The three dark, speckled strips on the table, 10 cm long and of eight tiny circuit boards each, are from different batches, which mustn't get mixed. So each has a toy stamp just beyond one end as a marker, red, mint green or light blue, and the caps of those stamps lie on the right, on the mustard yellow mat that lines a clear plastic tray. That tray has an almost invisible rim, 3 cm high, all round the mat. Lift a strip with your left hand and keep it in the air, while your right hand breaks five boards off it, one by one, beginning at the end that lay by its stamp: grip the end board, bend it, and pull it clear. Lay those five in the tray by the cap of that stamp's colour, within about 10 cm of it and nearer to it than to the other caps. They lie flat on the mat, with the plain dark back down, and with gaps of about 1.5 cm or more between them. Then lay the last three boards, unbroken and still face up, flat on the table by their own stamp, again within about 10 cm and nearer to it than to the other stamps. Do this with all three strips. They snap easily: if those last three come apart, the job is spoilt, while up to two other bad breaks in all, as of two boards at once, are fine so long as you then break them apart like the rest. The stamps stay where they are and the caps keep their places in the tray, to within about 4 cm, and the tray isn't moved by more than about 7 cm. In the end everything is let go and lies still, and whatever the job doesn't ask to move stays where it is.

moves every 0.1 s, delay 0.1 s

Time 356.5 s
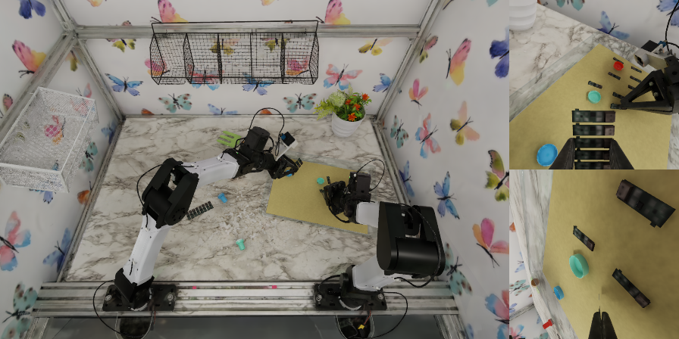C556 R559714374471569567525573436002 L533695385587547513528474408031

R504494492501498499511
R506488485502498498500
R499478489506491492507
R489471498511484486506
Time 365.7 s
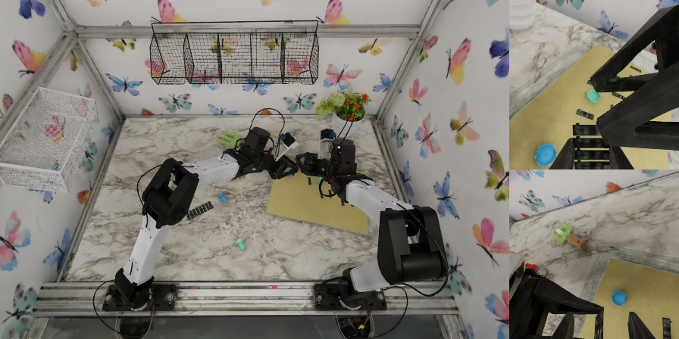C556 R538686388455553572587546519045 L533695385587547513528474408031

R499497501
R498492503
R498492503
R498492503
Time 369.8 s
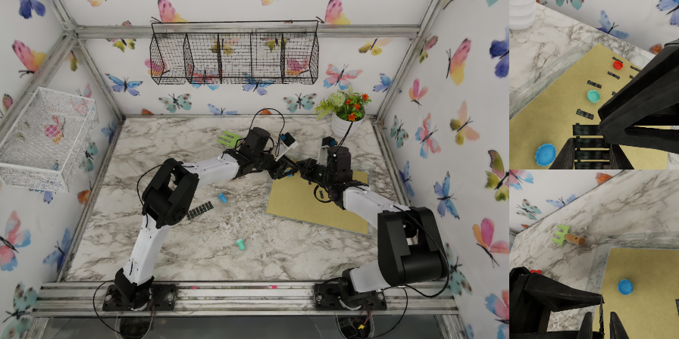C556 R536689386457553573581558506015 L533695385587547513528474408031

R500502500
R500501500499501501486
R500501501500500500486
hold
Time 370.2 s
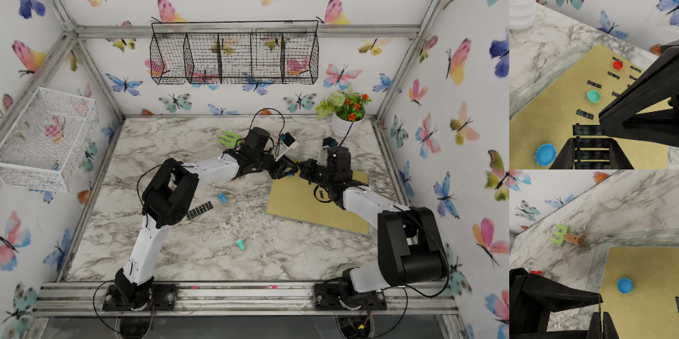C556 R536689386457554573581559504002 L533695385587547513528474408031

hold
hold
hold
R499499501495506510500
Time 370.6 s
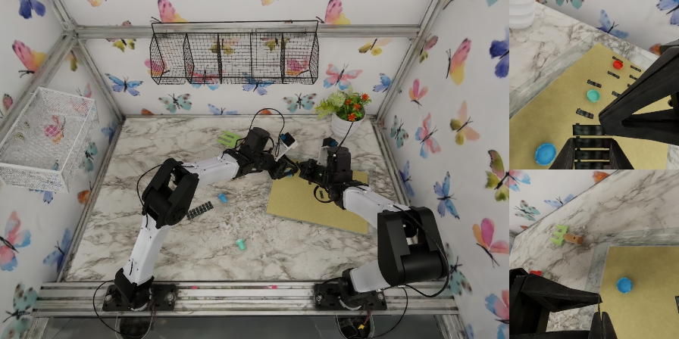C556 R536690386457554572581559504001 L533695385587547513528474408031

R500499501489513519500
R499499501484519528500
R499499500480523533500
R505491508488524529500 L501500502
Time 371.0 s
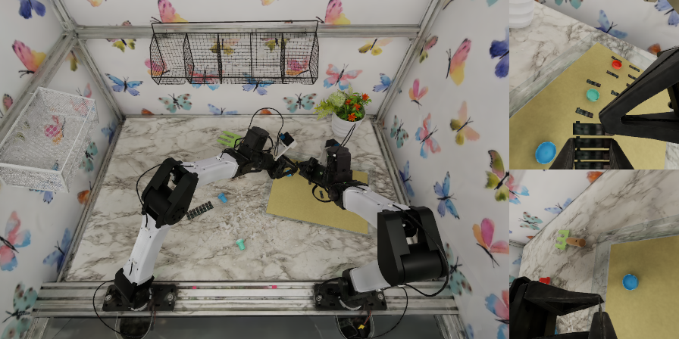C556 R536689386456554572571570491001 L532695385588547511527472408031

R510483516497523523500 L502500501
R521491513500521516500 L503499501
R532500510501521513500 L501499502
R533524488489520511500 L492494495
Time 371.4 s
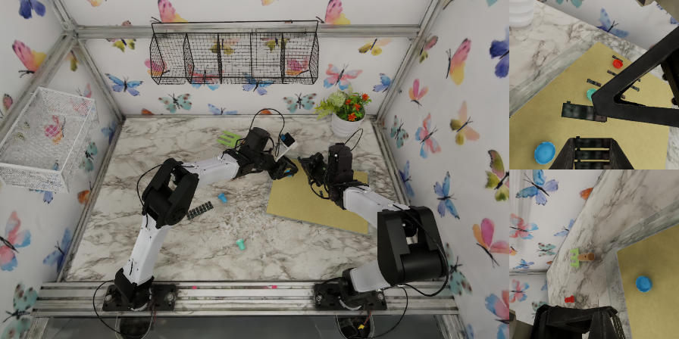C556 R539687389460549578550583474001 L533695385587548513528473408031

R532541470479519511500 L483489486
R523547460475516510500 L467481467500501502490
R520547458475514509500 L458470455502502503490
R515542468481511507500 L449474445503505512490
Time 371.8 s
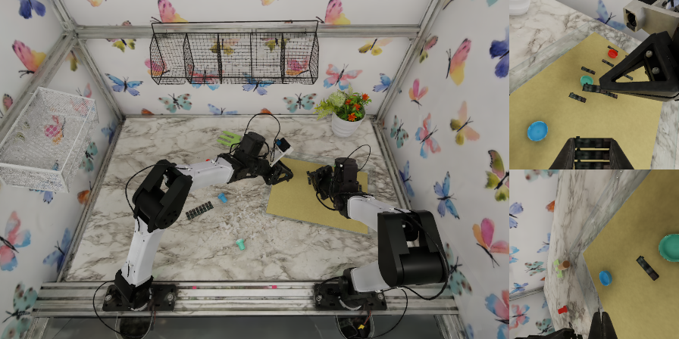C556 R547700381468560573535579450001 L526695377586550512529473408031

R512539477486508505500 L445485442503507521490
R507530487492505503500 L440506438501509531490
R504522495497503501500 L433526433498510539490
R502508501 L429538426495511544490
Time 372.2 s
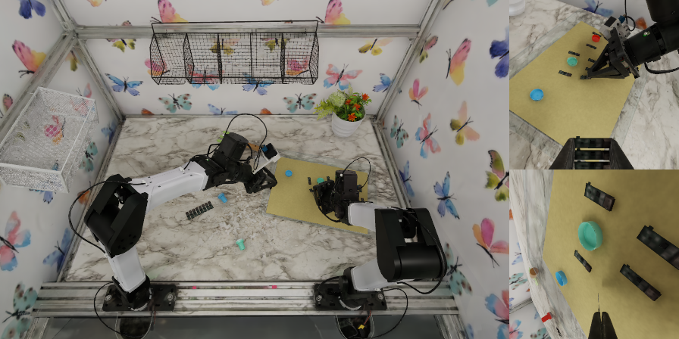C556 R550713373470570565527571435001 L510683362579560513527485405031

R502499504503501500500 L425540424495511546490
R503498502 L422537424495510546490
R502499501 L419534425496509547490
R502500500 L425547435496508542490
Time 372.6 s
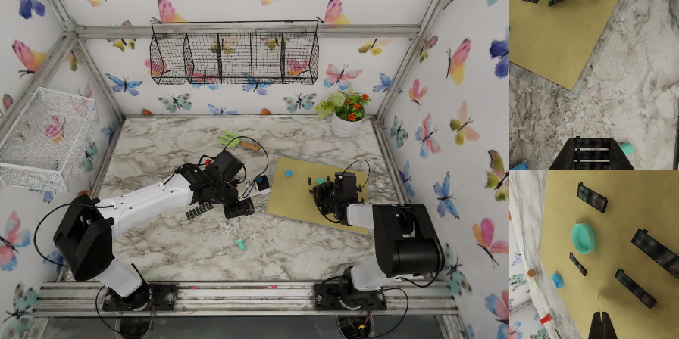C556 R550714373470569566526572436001 L492689340552585507519496402031

R502500500 L431560445496506538490
R502500499 L448569465495503529490
R502501499 L466566481497501519490
R502500499 L484551494498499510490
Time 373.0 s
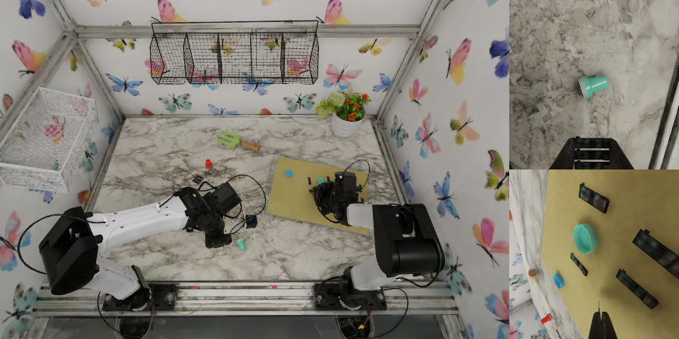C556 R550714373470569566526573436001 L474705324522597503512500401031

L494542499499499505490
L499527501
L499519500
L497514498498499503490
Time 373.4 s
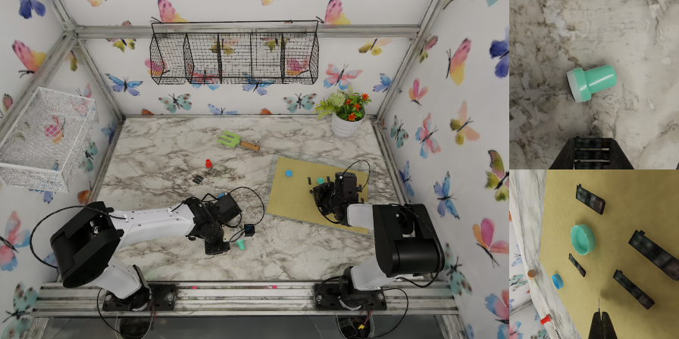C556 R551714373470569566526572436001 L472715324519598504512502401031

L494513495497499504490
L491514493496499505490
L490514492495499506490
L490514492495499506490
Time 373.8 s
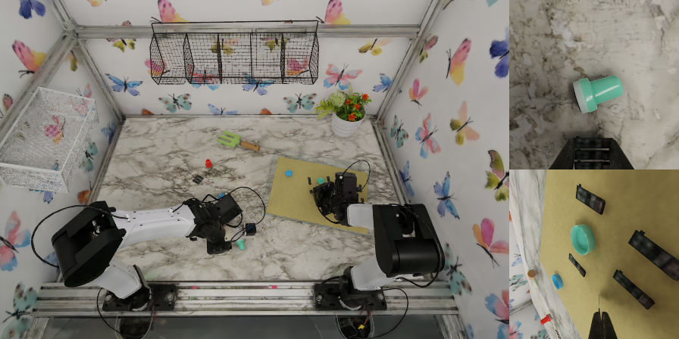C556 R551714373470569566526572436001 L474716325521598506512504401031

L490514492495499506490
L490513492495499506490
L489512492495499506490
L489512492495499506490
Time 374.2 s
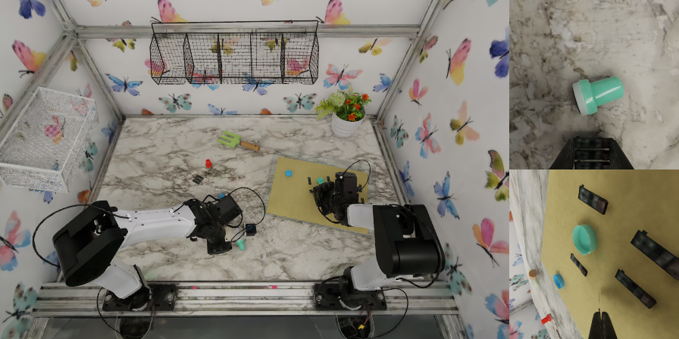C556 R551714373470569566526573437001 L474717325521598506512504401031

L489511492495499506490
L489511492495499506490
L490510492495499506490
L491506493496499505490
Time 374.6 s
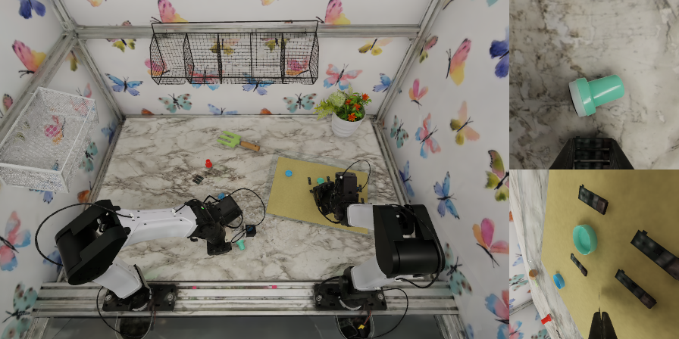C556 R551714373470569566526573437001 L473718325519598505512502401031

L494503495497499503490
L496501497
L498500498
hold
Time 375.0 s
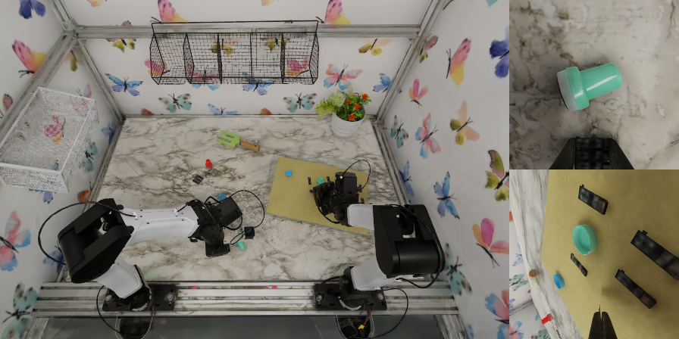C556 R551714373470569566526573437001 L471720324516599502512500401031

hold
hold
hold
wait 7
R500500500500500500514 L501499500500501499515
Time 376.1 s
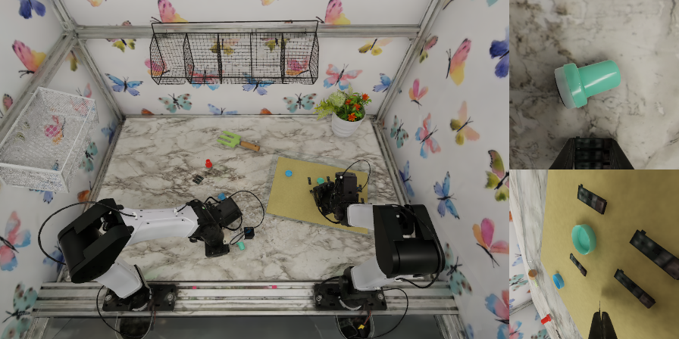C556 R551714373470569566526573436001 L471720323515599502512500401031

R501500499500500500512 L501499501500501500515
R504493491500500500511 L501487501501501500511
R507487484 L501475501
R504464487501499499508 L499450505501499499500
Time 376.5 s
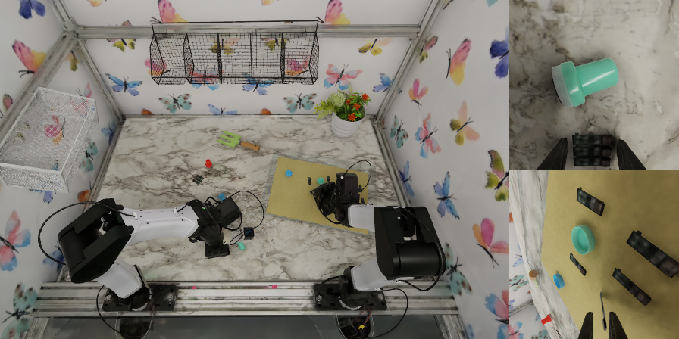C556 R552712372471569567525573436014 L470719323514599501512499401044

R498448493501496497506 L498429511502498498500
R484447503506486488505 L479440528501492499505
R474452513512478479500 L456463542499487501505
R465469514514472471500 L437491551497484505506
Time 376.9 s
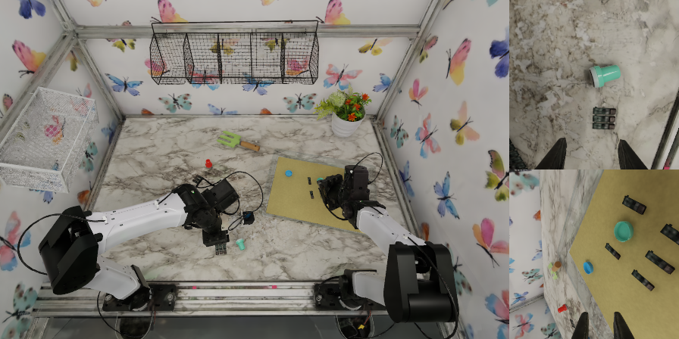C556 R551695372471564571531577444021 L470701330520598505519502402047

R465479515516470466500 L436503553497485505500
R467477520520469465500 L448506552499488502505
R468473524524469464500 L456509552500490500500
R467470526526468464500 L472518539501495499500
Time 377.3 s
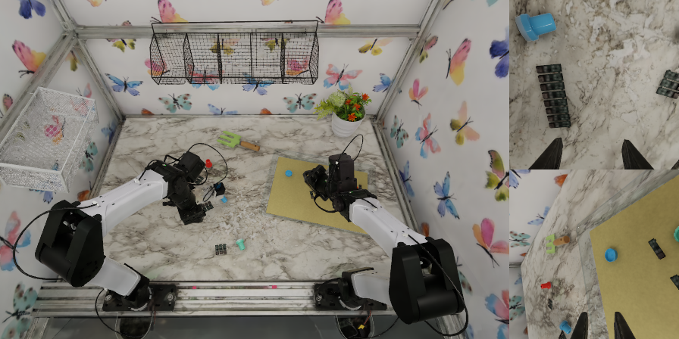C556 R539688375467563571566569471022 L449702346514599505542499409054

R465467528528468464500 L485525529502498499500
R466466529527469466500 L497524518503502499500
R466466528527470468500 L501522510503503499500
R470470524524473473500 L502513506503503499500
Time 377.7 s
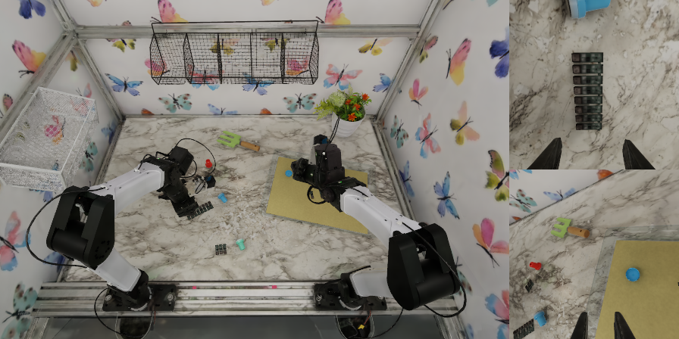C556 R529681382463559572589545509022 L443709354513599505547498412054

R473475520521476476500 L502507506503502499500
R478480516517482481500 L502503506
R481483513514485485500 L501503504
R485487510510490491500 L501503503
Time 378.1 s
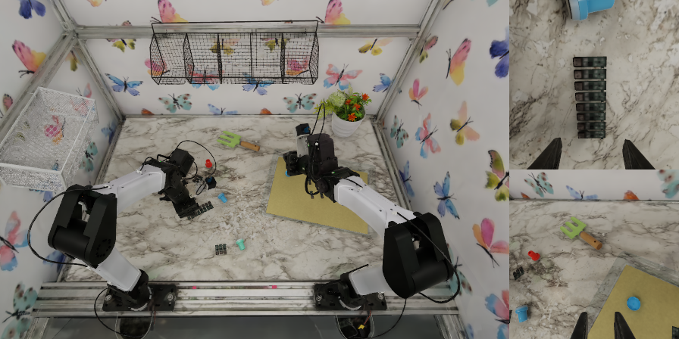C556 R523676386460555573591521534022 L443711355514599507546500411054

R490490509507494495500 L500503502
R491492507505496497500 L500503501
R491492507504497499500 L500502501
R491492507503497500500
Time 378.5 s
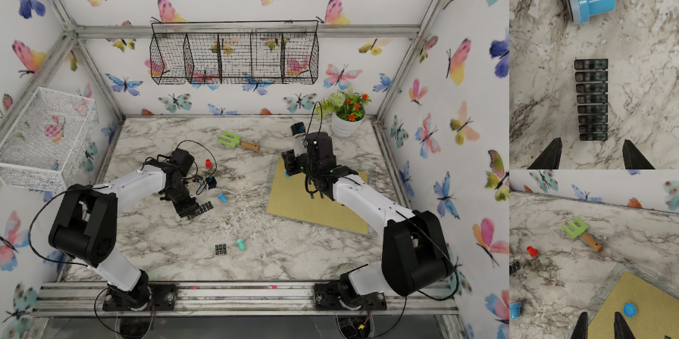C556 R522675387459555573591514540022 L443711355514599508545500411054

R491492507503498500500
R493492506503498500500
R495494503
R498496502
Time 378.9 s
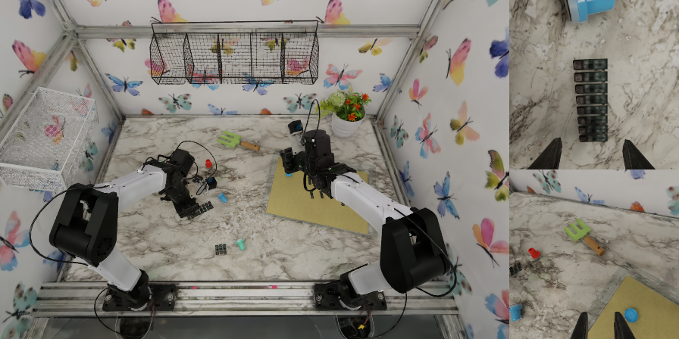C556 R521674388458554573590513542022 L444712355514599507545500410054

R499498502
hold
hold
hold
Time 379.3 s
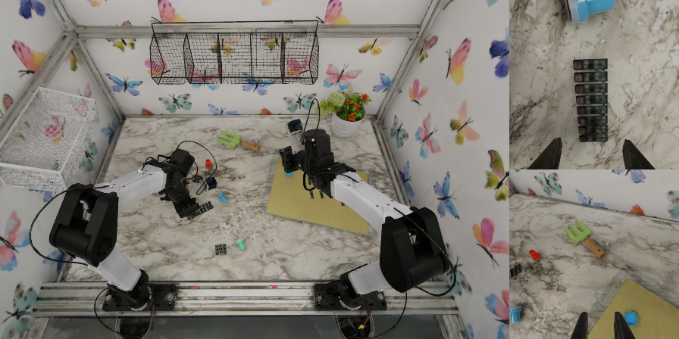C556 R520673389458553574590513542022 L443712355514599507545500411054

hold
L500507501501497499500
L500515502502494499500
L499519501502494499500
L500518501501495499500
